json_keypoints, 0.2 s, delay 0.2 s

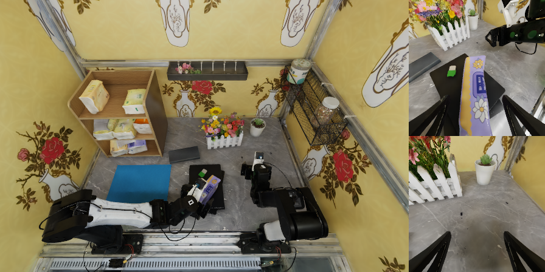R 344 -311 70, 89 -12 -44, -13 -99 1, 89. L 172 -50 119, 66 -55 -52, -64 -77 -1, 88. Camera -136 -64 882, 64 1 -77, 0 -100 -1
{"right": {"points": [237.3, -296.8, 122.4, 351.2, -257.0, 69.4, 337.5, -364.9, 70.6]}, "left": {"points": [92.7, 15.4, 181.7, 137.0, -91.6, 119.1, 206.4, -8.5, 119.9]}}

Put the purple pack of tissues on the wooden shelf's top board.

{"right": {"points": [237.4, -296.8, 122.5, 351.3, -256.9, 69.6, 337.6, -364.9, 70.8]}, "left": {"points": [96.0, 16.9, 155.5, 137.9, -90.8, 92.3, 209.0, -9.0, 93.0]}}
